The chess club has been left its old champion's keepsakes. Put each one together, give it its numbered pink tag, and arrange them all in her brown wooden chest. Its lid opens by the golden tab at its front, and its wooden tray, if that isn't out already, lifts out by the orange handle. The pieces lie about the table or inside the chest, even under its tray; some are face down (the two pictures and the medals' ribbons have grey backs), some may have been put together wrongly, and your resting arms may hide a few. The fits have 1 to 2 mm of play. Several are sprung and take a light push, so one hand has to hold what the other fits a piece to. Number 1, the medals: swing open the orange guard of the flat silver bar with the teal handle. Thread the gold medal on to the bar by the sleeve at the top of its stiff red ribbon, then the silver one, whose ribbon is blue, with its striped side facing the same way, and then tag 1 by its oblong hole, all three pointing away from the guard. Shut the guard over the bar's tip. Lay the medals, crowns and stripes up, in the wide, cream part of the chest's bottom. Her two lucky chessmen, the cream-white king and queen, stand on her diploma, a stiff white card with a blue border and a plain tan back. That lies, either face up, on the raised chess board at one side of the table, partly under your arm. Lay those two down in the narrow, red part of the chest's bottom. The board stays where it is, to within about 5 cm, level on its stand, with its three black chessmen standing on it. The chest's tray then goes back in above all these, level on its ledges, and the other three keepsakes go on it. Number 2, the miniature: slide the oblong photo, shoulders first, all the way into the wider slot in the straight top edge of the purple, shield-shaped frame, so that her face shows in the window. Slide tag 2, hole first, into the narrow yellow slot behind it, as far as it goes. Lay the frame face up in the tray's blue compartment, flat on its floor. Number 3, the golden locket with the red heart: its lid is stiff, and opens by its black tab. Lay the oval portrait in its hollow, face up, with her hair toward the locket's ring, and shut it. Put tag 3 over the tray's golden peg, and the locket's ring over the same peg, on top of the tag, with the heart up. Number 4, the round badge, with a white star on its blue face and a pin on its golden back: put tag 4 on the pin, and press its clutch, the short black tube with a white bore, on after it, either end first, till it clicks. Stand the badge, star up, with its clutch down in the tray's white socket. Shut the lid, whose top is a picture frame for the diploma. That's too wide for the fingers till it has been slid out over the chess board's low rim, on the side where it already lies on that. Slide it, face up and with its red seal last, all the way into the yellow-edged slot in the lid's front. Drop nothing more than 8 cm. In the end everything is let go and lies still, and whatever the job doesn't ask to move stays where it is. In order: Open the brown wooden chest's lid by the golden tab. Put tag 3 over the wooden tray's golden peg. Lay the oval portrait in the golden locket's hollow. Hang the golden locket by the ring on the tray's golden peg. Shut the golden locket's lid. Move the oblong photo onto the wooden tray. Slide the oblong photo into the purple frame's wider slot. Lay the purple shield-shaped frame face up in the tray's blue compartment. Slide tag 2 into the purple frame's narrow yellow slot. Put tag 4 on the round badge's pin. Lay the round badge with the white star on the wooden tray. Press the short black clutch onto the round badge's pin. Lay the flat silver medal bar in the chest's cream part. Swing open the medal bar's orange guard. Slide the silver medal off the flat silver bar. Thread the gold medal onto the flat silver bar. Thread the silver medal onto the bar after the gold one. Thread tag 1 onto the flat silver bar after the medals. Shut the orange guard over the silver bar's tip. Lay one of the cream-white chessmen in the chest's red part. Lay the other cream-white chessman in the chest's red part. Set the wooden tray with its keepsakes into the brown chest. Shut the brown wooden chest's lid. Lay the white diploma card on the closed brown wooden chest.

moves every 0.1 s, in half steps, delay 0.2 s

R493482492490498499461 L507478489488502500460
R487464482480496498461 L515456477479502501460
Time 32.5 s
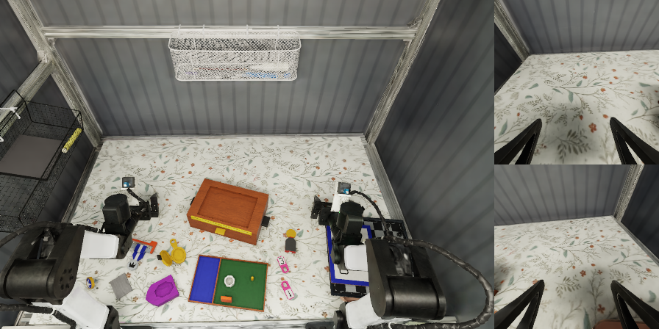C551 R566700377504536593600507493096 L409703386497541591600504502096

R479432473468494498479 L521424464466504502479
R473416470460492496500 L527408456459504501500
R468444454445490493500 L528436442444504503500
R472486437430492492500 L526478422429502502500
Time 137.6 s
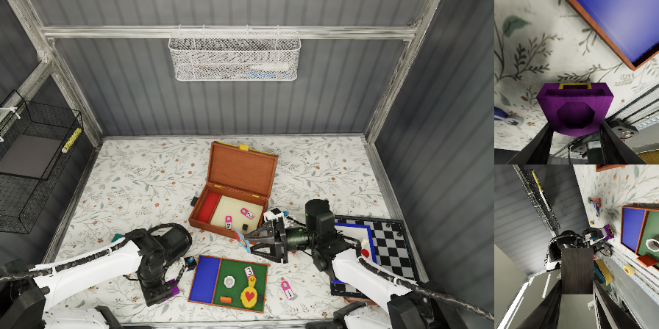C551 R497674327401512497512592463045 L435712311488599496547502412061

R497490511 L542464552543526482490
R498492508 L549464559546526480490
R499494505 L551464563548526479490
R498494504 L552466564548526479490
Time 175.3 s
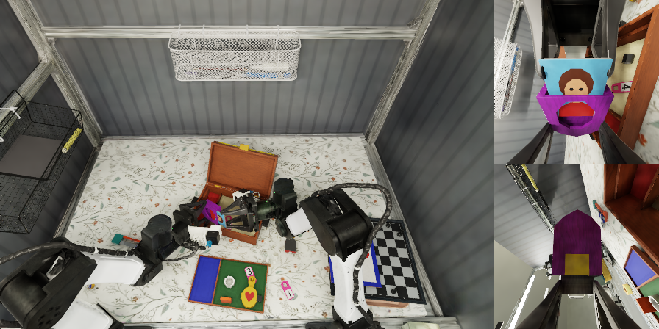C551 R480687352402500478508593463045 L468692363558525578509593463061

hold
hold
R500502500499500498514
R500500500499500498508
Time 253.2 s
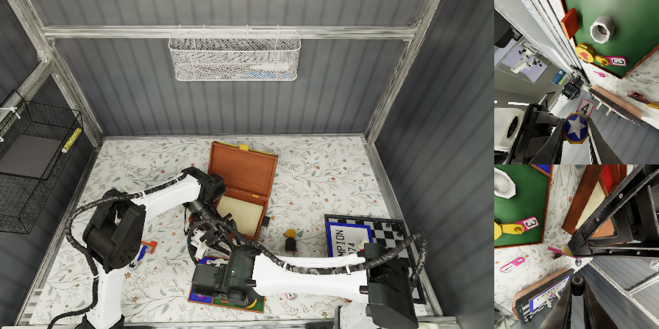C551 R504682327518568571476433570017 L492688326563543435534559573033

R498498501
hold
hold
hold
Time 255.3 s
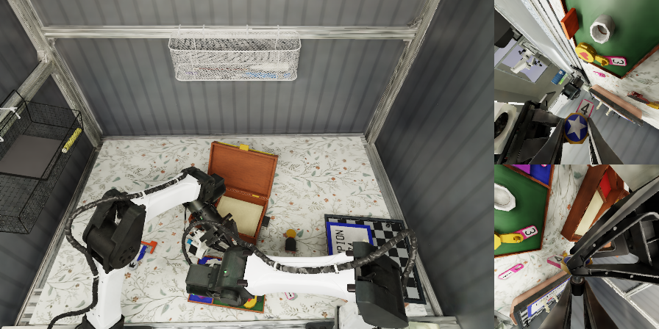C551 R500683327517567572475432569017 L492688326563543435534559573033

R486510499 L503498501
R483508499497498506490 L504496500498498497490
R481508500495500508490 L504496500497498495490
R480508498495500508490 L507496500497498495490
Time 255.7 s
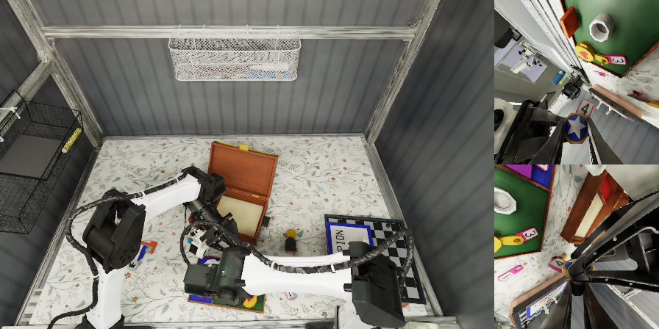C551 R499684328516567572474432569017 L492688326563543436534559573033

R473510497496500509490 L507494500496498493490
R471512498494500510490 L508492502495496491490
R470512497494500510490 L508494502496498493490
R468514498494500510490 L507494500496498493490
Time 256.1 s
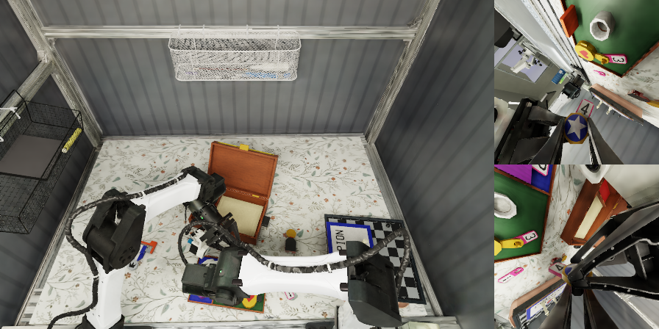C551 R498685328517567572474432569017 L492688326564543436534559573033

R466514497495500512490 L507494500496498493490
R473512497496500509490 L506496499498498497490
R482510497497500506490 L502500496499500498490
R489508497498500504490 L501502495498500501490
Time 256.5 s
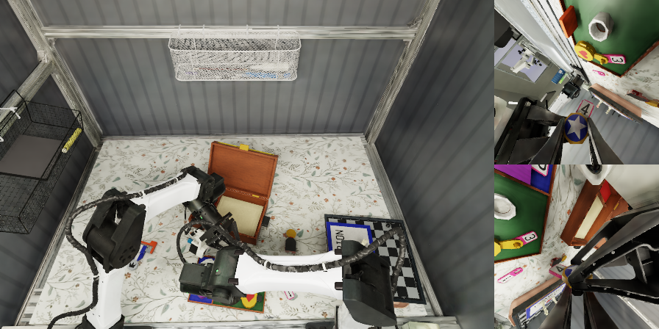C551 R497685328518567572473433569017 L492688327564543436534559573033

R492508498 L499504494499502503490
R491508496 L500504496
R491508496 L500504496
R491508496 L500504496
R491508496 L500504496
R491508496 L500504496
R491508496 L500504496
R492508498 L500504496
R492506498 L500502496
R492506498 L500502496
R492504498 L500502496
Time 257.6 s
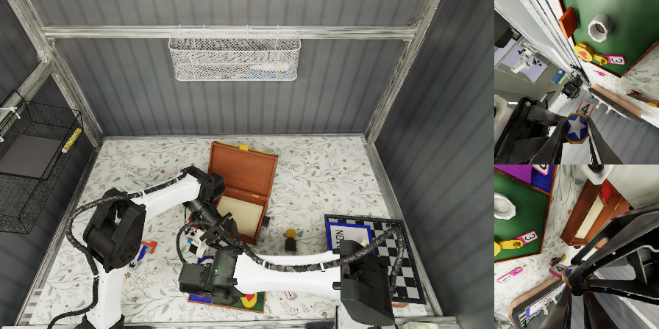C551 R497685328519567572473433569017 L492688327563543436534559573033

R493504500
R495502499
R495502499
R496502500
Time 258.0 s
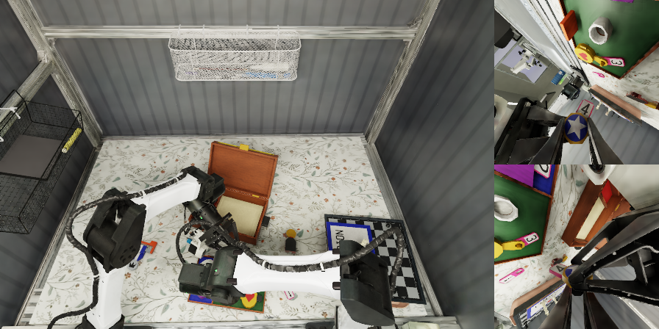C551 R497686328518568571473434570017 L491688326563544436534559573033

R496502500501500502514 L503498498
R496502500501500502510 L503498498
R496500500501500502508 L503498498
L502496503
L502494503
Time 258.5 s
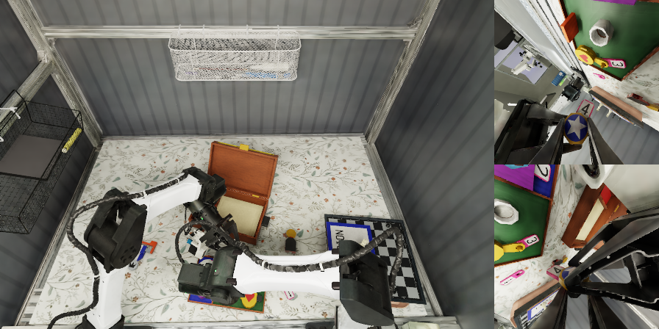C551 R496686328517568571474433570028 L492689326562544435534559573033

L502494503
R511490496 L502494503
R520482491 L502494503
R530474487 L502494503
R541466483 L502496503
R540468485 L501496506
R538474489 L500500507
R536484495499502491500 L495504508
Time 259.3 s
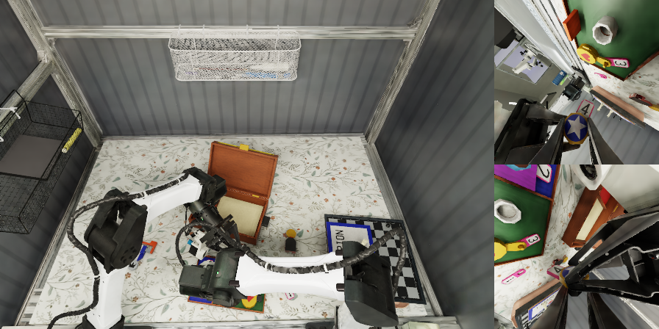C551 R497684327514568572476432569027 L492688325563542434535560572033

R536486495498502489500 L495506508
R536486495498500489500 L495506508
R535488496498500489500 L496506505
R530490496498500489500 L495506503
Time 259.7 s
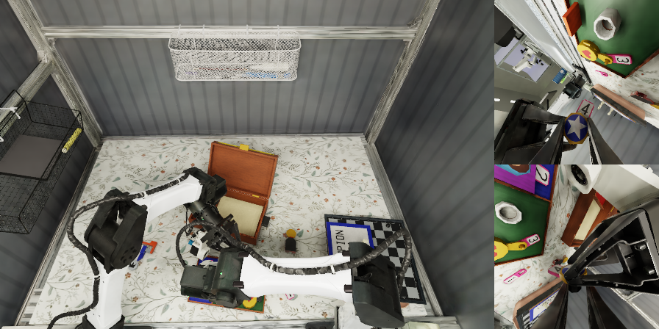C551 R497683326514568572477432569027 L493688325563541435535560572033

R522496498498500489500 L496504500
R513500499499500491500 L496504500
R507500500 L496504500
L496504500
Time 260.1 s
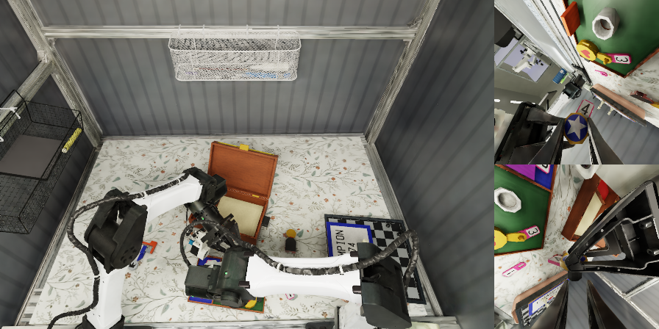C551 R501682326516568571474433570027 L493688325563542435535560572033

hold
hold
hold
hold
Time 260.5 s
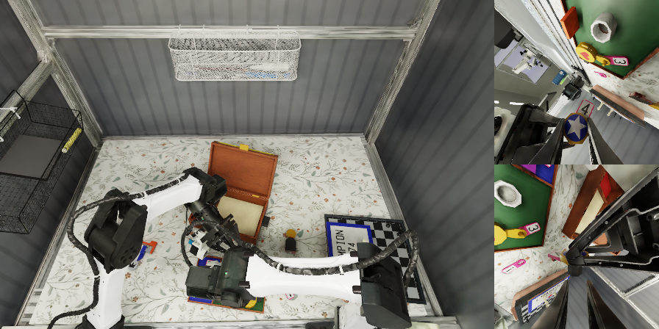C551 R501681326517568571474433570027 L492688325562543435535559572033

hold
R527492503 L499498498504500495490
R555482502 L499498498509502492490
R580472501 L499498498513506487490
R564470502 L496494498513506490490
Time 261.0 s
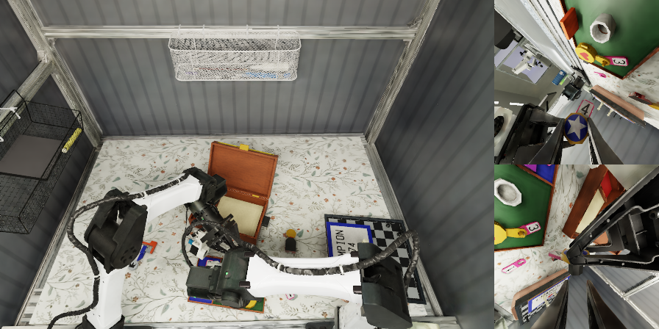C551 R504682325517568571473434570027 L492689325562543435535559573033

R565472503 L498492497517508485490
R569478503499498494500 L495492496522510482490
R585476503499498491500 L496492493526512478490
R567478502499498494500 L497492495524510481490
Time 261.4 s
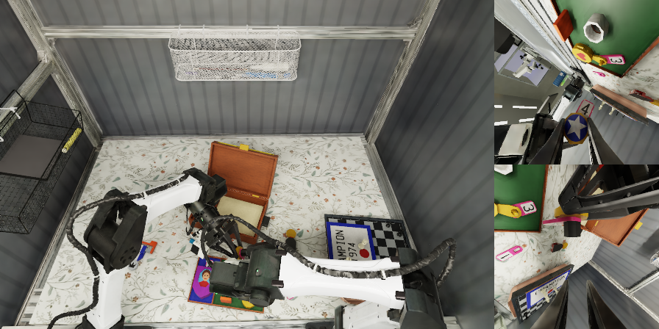C551 R515677325516568571476432570027 L492689326563544436540552575033

R538486501499496494500 L497494495529512478490
R514498501498496492500 L497494495535516472490
R504506500499496491500 L496494493540518469490
R503506501499498494500 L499494494545520466490
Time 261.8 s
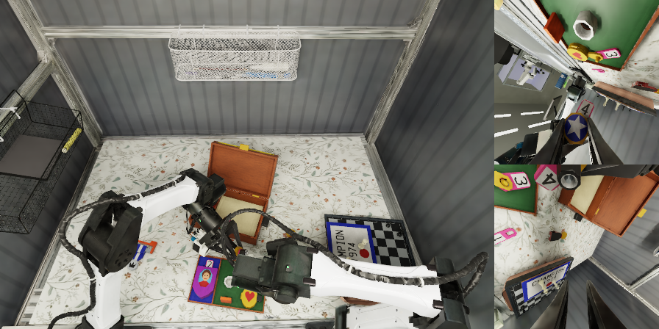C551 R523673325515568572476432570027 L492689325564546438548539578033

R501506502499498494500 L499496494547522465490
L499496494549524464490
L500498496549524464490
L500498496549524464490
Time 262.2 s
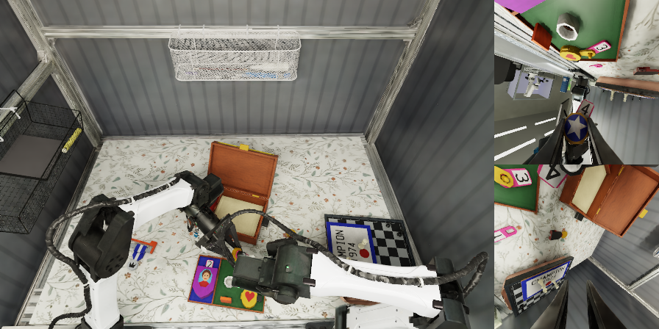C551 R523673325516568572475433570027 L491688325565548441559516579033

L500498496549524464490
L501498497550524463490
L502498496551524465490
L502498496551524465490
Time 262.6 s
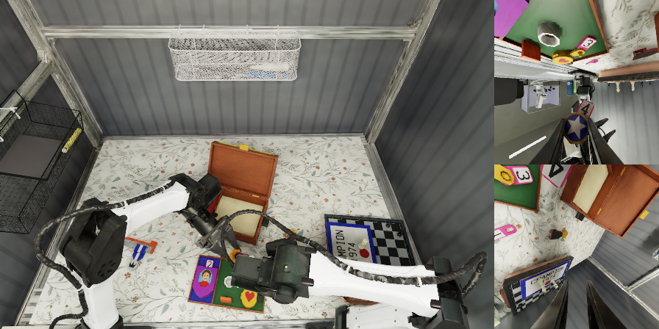C551 R523674326517568571473433570027 L490688324567550445567492574033

L502498496553524464490
L502500496553526464490
L504502495554526466490
L505502497554526466490
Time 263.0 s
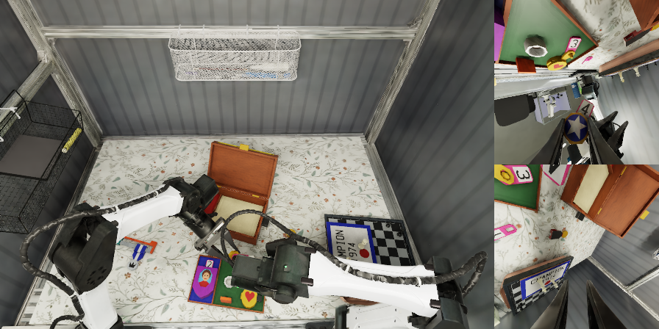C551 R523674326517568571473434570027 L489688323569552449571468563033

L505502497554528466490
L506500499556528465490
L506502499556528465490
L505502497559526465490
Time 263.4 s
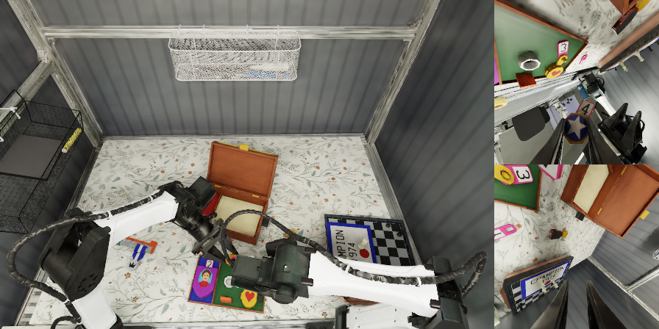C551 R523674326517568571473434570027 L489689323570553452571447546033

L508502498559526465490
L509502499559528465490
L511502503559528465490
L509504504560528464490
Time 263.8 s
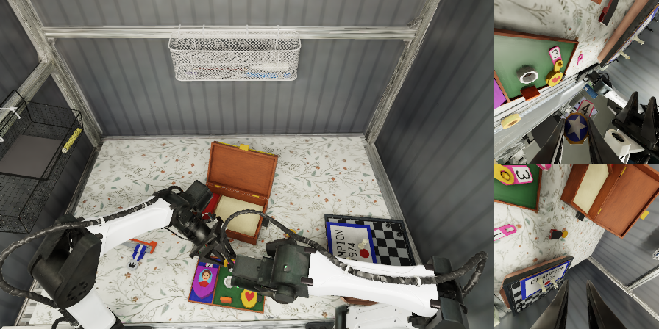C551 R523674326517568571473433570027 L488690321572554456567431526033

L508504502561528466490
L508502502563528465490
L511502503563528465490
L511504503563526465490
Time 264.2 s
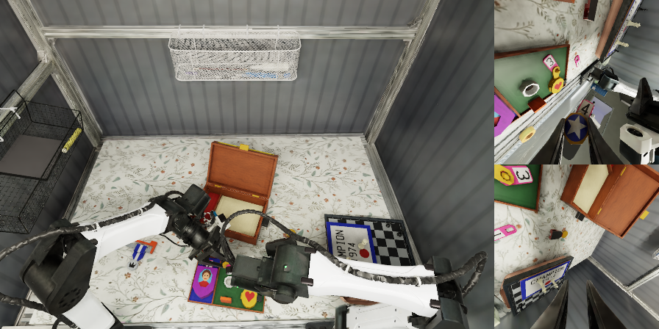C551 R523674326517568571473433570027 L487692320574554460560420503033

L512504505563526465490
L513502506564526467490
L514500508566528466490
L514500508567528465490
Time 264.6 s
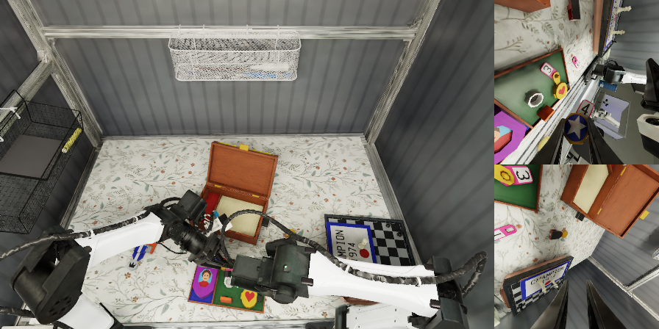C551 R523674326517568571473433570027 L486694319576554464550416479033

L511502507568526466490
L511502507568526466490
L515502510568526466490
L516500511568526466490
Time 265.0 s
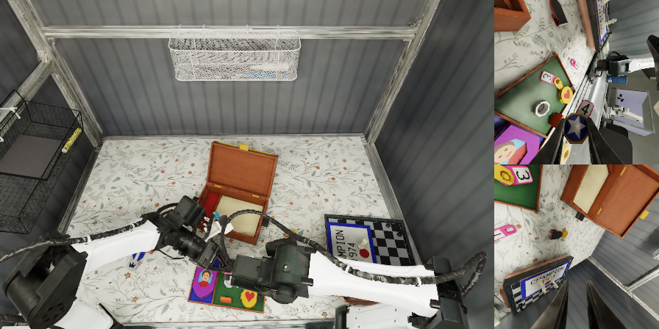C551 R523674326517568571473433570027 L485697318578554468538419455033

L515502510568526466490
L515500510571526467490
L515498510573526466490
L516498511573526466490
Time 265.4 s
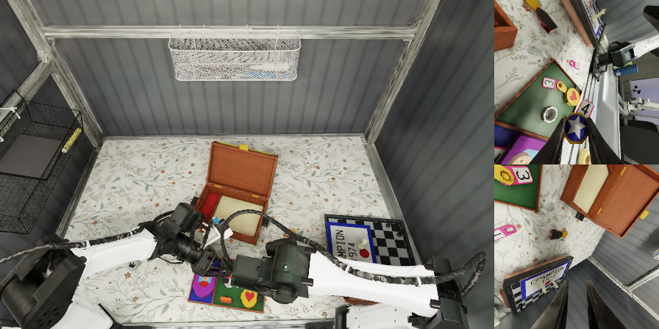C551 R523674326517568571473433570027 L485700317580553472524428435033

L517498513573526466490
L519496512574524468490
L519496512574524468490
L516496511574524468490
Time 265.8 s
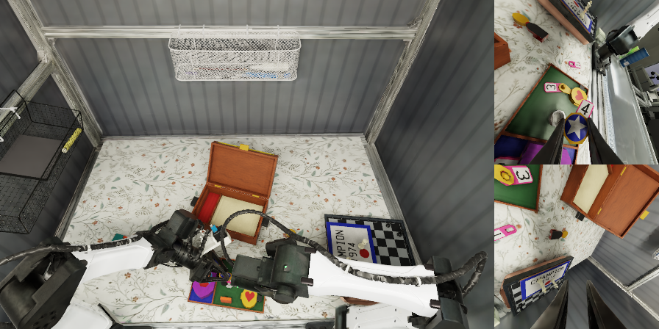C551 R523674326517568571473433570027 L484704317583551477511445417033

L517494513574522468490
L517492513572522469490
L518488515561518473490
L518488515559518474490
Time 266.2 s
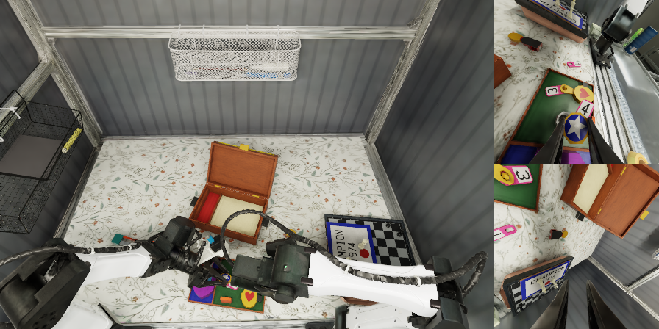C551 R523674326517568571473433570027 L484707316585549481498466406033

L517494513559516474490
L515498510552514478490
L515494510541512483490
L517484513533508485490
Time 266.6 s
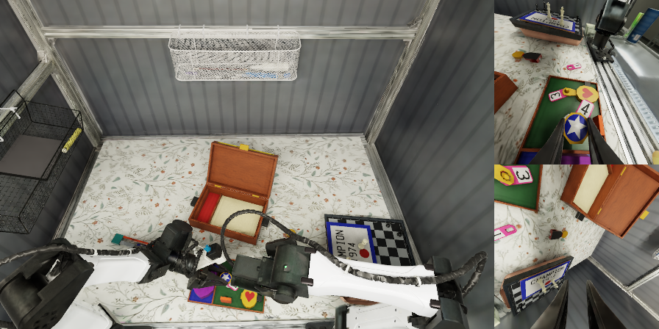C551 R523674326517568571473433570027 L484708316587546484490484402033

L517482513527506486490
L515484510522504487490
L514486508519504489490
L511488507515504491490
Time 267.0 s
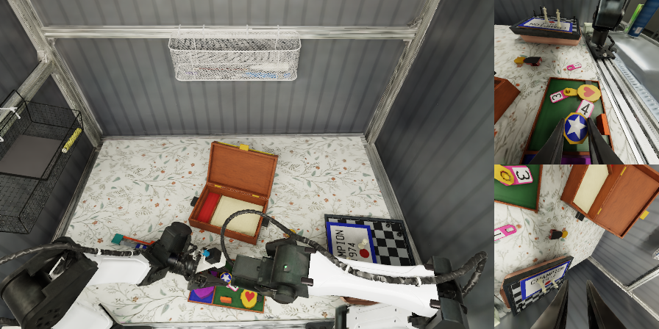C551 R523674326517568571473433570027 L484708316588545486488492401033

L509490507512502493490
L506492506509502495490
L504494502
hold
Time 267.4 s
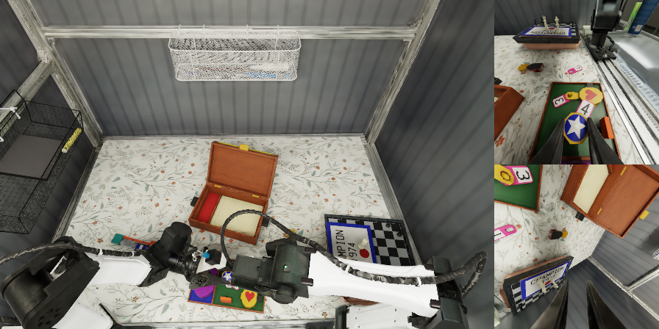C551 R523674326517568571473433570027 L486707317589543487486499401033

hold
hold
hold
L501508497502500515490
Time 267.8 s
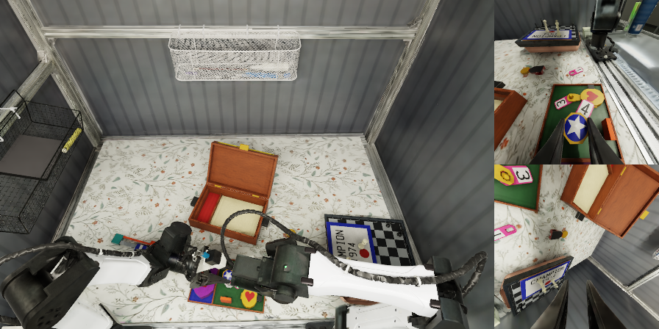C551 R523674326517568571473433570027 L486706317590542487486501401033

L501516497506502529490
L502512499505502527490
L501506506508502525490
L496512505506500526490
L497510502504500523490
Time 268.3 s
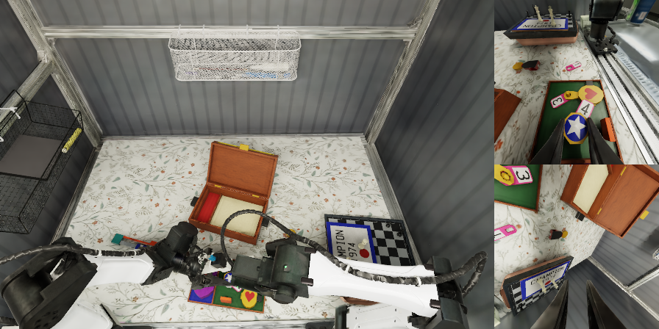C551 R523674326517568571474433570027 L487709316584552487484501401033

L496508505505500516490
L497508506502498508490
L497506506501498506490
L498504504
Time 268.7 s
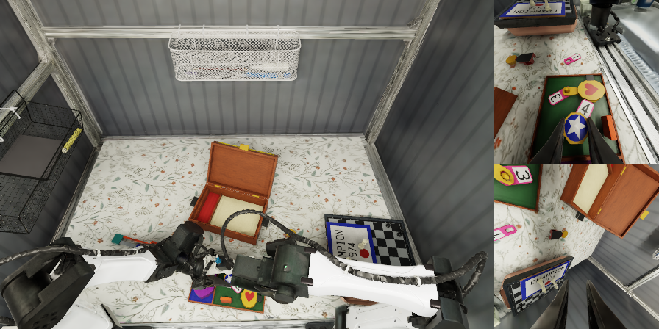C551 R523674326517568571474433570027 L487711316580559487483502402033

L498504504
L498504504
L498504504
L497504502
L497504502
L497502502
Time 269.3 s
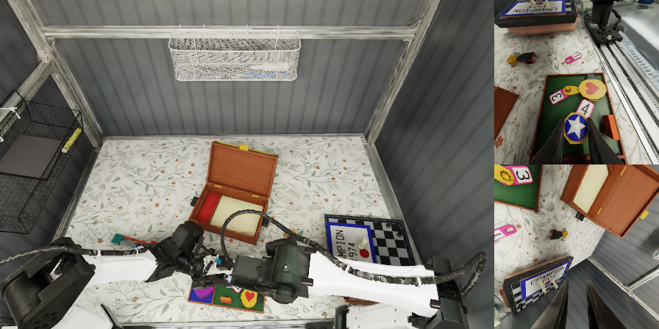C551 R523674326517568571474433570027 L487711317579560488483502402033

L497502502
L498504501
hold
hold
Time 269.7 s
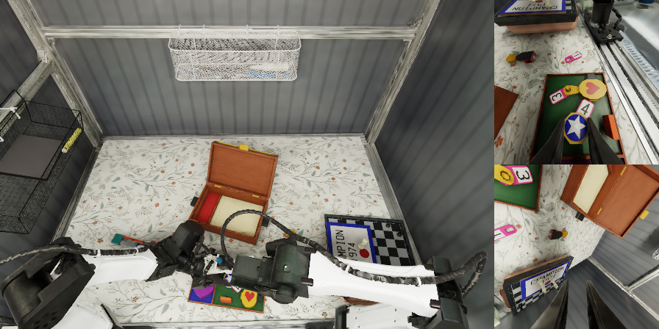C551 R523674326517568571474433570027 L486711317579560487483502402033

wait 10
L502504499
L502504499
L503502498
L503502498
L503502501
L503500501
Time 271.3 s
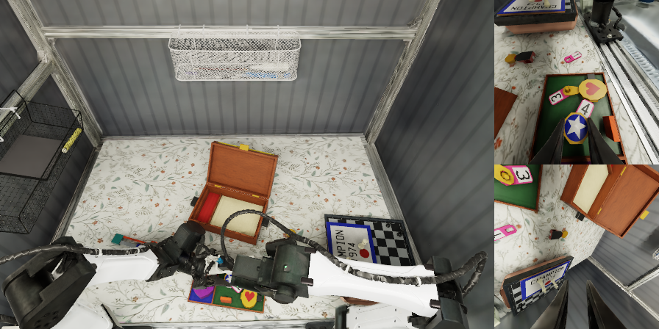C551 R523674326517568571474433570027 L487712316578561488483502402033

L508492498
L510488497499502494490
L510488497499502494490
L511488496499502491490
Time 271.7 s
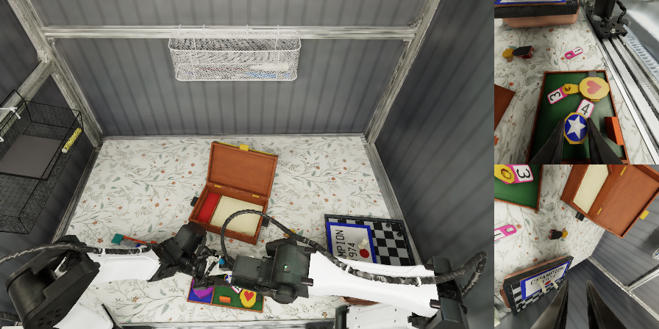C551 R523674326517568571474433570027 L487713317577563488484502401033

L512488497498502489490
L510488497498502485490
L507488496497502479490
L504488495496504474490
L502486492494506471490
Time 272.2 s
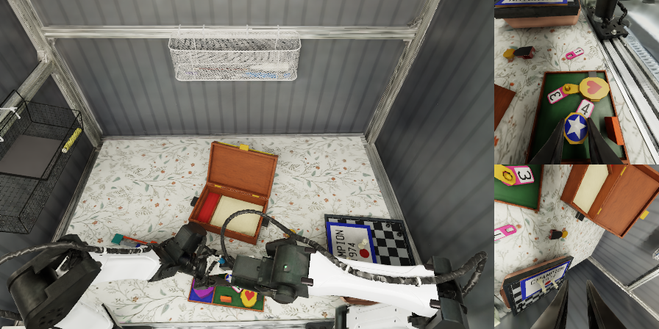C551 R523674326517568571474433570027 L487713317578561489485502401033

L504488491494506474490
L504488491496506477490
L504492491497506483490
L502496492498506485490
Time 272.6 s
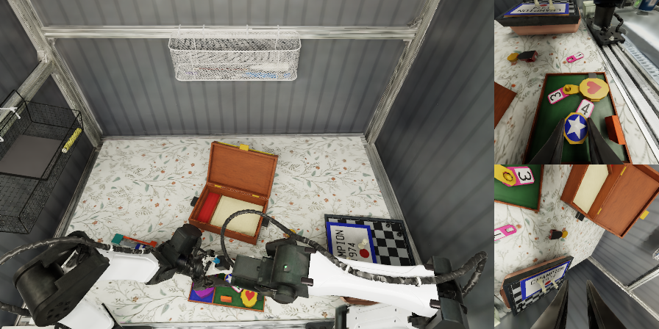C551 R523674326517568571474433570027 L487714317584554488485501401033

L501498490498504489490
L498502489498504492490
L497502490497504495490
L497502490497504495490
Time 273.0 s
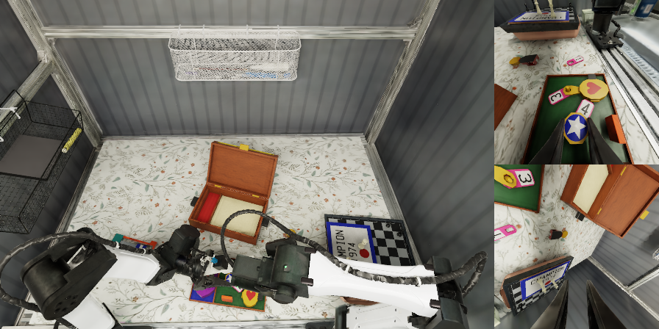C551 R523674326517568571474433570027 L487714317586550487484502401033

L496502489
L496502489
L496502489
L496502489
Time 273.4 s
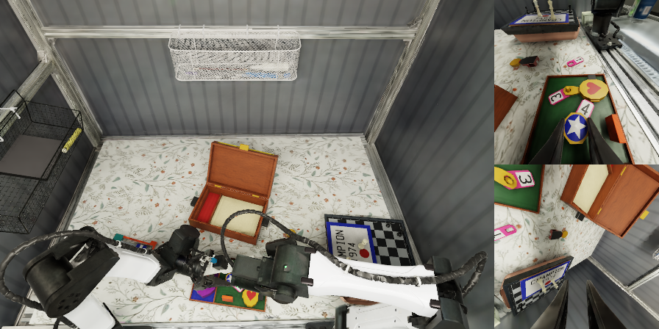C551 R523674326517568571474433570027 L488714317586549487484502401033

L496502489
L496502489
L496502489497502499514
L496502489497502499508
L496502489497502499507
L499494491
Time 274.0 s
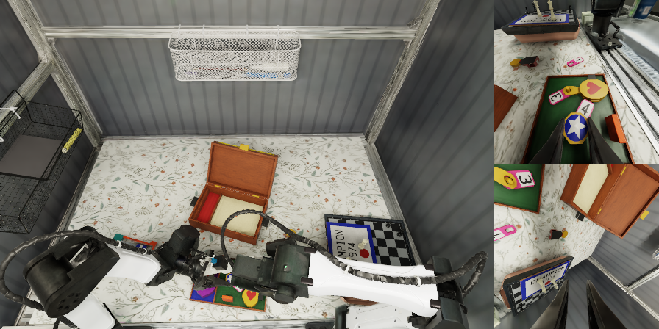C551 R523674326517568571474433570027 L487715317586550488485502401042

L500492493
L500492493
L500494493
L499480494
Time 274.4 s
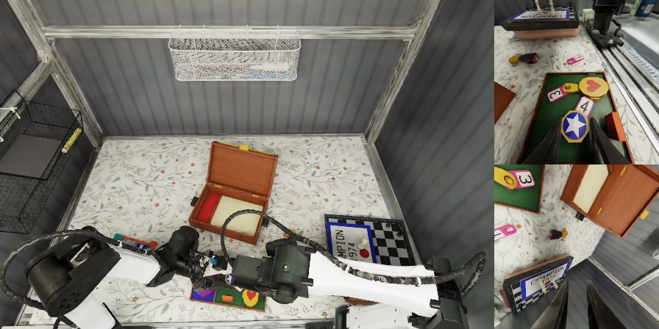C551 R523674326517568571474433570027 L487715317586550487485501401041

L495468496
L488454500498498497500
L484444505496496498500
L472452512490482499500
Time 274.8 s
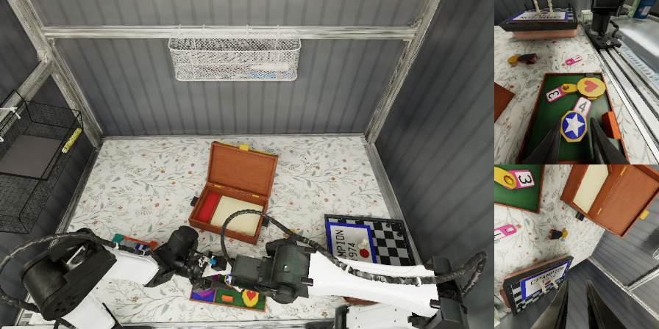C551 R523674326517568571474433570027 L486713316586550487485500401041

L463464515482468501500
L454476520479458503500
L451484527475450505500
L450484534476448507500
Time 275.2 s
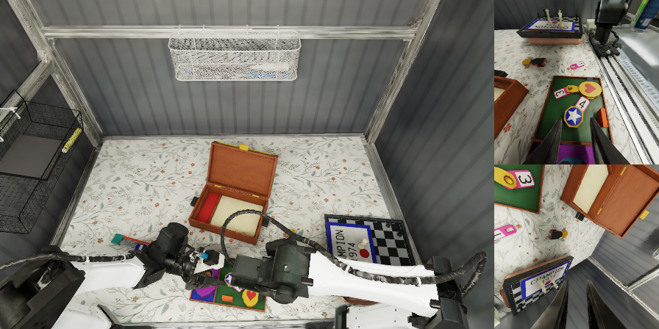C551 R523674326517568571474433570027 L480706317587548494495495400041

L448484538476446507500
L448486538476444507500
L445490537475444508500
L444494535475444508500
